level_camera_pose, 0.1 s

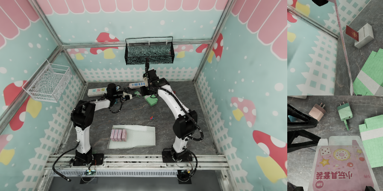R -5 683 544, -37 83 43, 90 21 37, 62. L -90 750 598, 96 10 25, 6 83 -55, 35. Camera 922, -2 80 60, 100 2 0
R499671386463583543590521537062 L478687399596510525506583445035

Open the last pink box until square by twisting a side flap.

R500671386466584543592518536058 L478688400596511526506583444036
